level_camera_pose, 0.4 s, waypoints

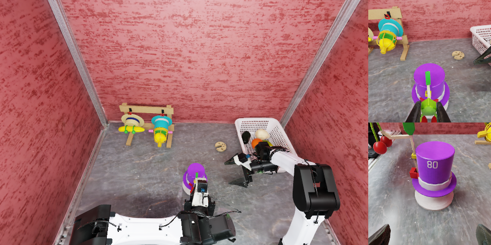R 217 756 417, -93 36 -3, -4 -1 100, 90. L 63 669 302, 3 27 96, 100 4 -4, 15. Camera 888, 1 72 69, 100 -2 0
R554689354407536497496499600090 L516667326503527596600504496015

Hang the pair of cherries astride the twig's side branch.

R554689354407536496496499600091 L516667326503528596600505495000
